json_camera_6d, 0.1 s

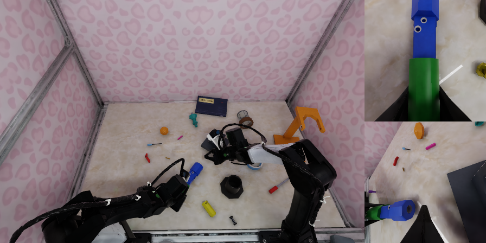R 118 167 933, -74 24 63, 62 -15 77, 0. L -18 314 841, 30 23 93, 82 45 -37, 44. Camera 871, 0 -63 -78
{"right": {"position": [0.118, 0.167, 0.933], "rotation": [-0.283, -0.958, 0.034, 0.616, -0.154, 0.772], "gripper": 0.000}, "left": {"position": [-0.018, 0.314, 0.841], "rotation": [0.497, -0.866, 0.052, 0.815, 0.445, -0.371], "gripper": 0.044}}

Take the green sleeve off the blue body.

{"right": {"position": [0.118, 0.167, 0.933], "rotation": [-0.283, -0.959, 0.033, 0.616, -0.155, 0.772], "gripper": 0.000}, "left": {"position": [-0.018, 0.314, 0.841], "rotation": [0.497, -0.866, 0.052, 0.815, 0.445, -0.371], "gripper": 0.002}}
